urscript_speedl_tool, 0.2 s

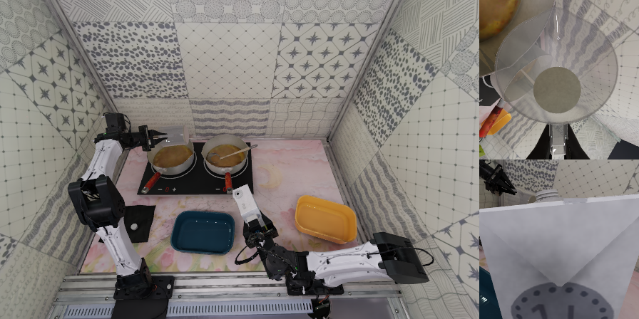R 51 667 300, -34 2 94, 91 -27 33, 50. L -314 633 640, 72 40 56, -11 -74 67, 13. Camera 890, 1 78 63, 100 -1 0

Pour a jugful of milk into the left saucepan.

speedl(in_tool([0.000, 0.000, 0.000, 0.00, 0.00, 0.00]), a=5) # right
rq_move(238) # right
speedl(in_tool([-0.028, 0.004, -0.009, 0.71, 1.03, 0.90]), a=5) # left
rq_move(255) # left
